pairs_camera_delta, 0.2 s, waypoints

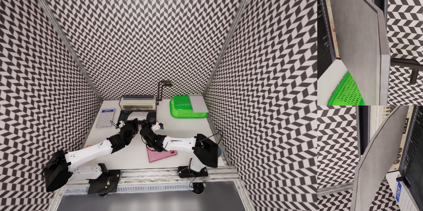R -102 126 778, -33 -52 79, 4 83 56, 29. L -164 106 783, 14 -53 84, 1 -84 -54, 2. Camera 883, 0 -65 -76

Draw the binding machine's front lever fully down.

R: position x=+44 y=-11 z=-13 rotation rx=+2.4 ry=+1.9 rz=-3.7 grip=+1 | L: position x=-48 y=+26 z=+28 rotation rx=-6.8 ry=+0.9 rz=+0.0 grip=-2
